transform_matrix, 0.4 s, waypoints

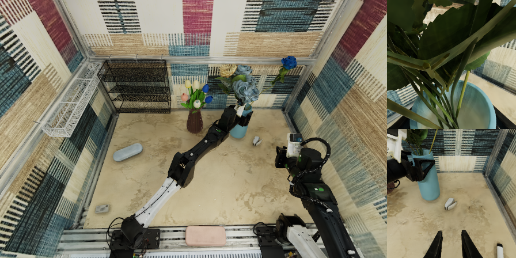R 288 -313 234, 91 -3 -41, -4 -100 0, 24. L 566 -222 190, 73 -68 -7, -68 -73 2, 77. Camera -115 65 884, 62 -1 -78, -2 -100 0
right matrix: 0.412 -0.036 0.910 0.288 -0.018 -0.999 -0.032 -0.313 0.911 -0.003 -0.413 0.234; gripper: 0.024
left matrix: 0.065 -0.685 0.726 0.566 -0.028 -0.728 -0.685 -0.222 0.997 0.025 -0.067 0.190; gripper: 0.077

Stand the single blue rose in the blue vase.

right matrix: 0.413 -0.037 0.910 0.288 -0.017 -0.999 -0.032 -0.313 0.911 -0.002 -0.413 0.234
left matrix: 0.023 -0.686 0.728 0.564 -0.008 -0.728 -0.686 -0.224 1.000 0.009 -0.022 0.187; gripper: 0.035
